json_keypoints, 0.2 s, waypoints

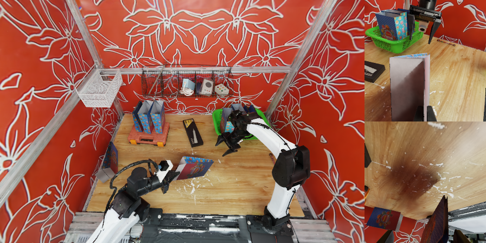R 304 -88 166, -14 51 -85, -85 -50 -15, 63. L 143 133 206, 53 -82 -22, -84 -55 5, 2. Camera -151 72 881, 67 6 -74, 7 -100 -2
{"right": {"points": [321.5, -149.2, 267.6, 339.8, -67.7, 171.9, 268.8, -109.3, 159.1]}, "left": {"points": [79.7, 231.2, 232.7, 133.7, 126.7, 206.5, 151.9, 138.5, 205.5]}}

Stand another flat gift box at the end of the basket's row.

{"right": {"points": [308.7, -136.3, 269.7, 312.1, -49.7, 176.8, 237.7, -87.6, 176.3]}, "left": {"points": [80.8, 232.2, 232.0, 136.0, 128.6, 205.4, 152.6, 139.6, 204.5]}}
